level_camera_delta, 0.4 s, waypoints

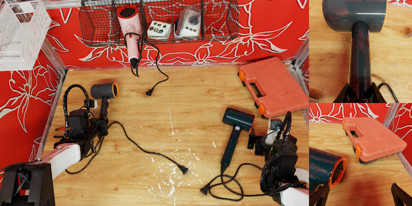R 336 779 328, 22 41 88, 97 -13 -19, 96. L -303 800 421, 10 67 74, 99 -11 -3, 34. Camera 860, -9 85 52, 99 10 0

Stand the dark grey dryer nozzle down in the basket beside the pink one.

R500500500 L518343480514491430466
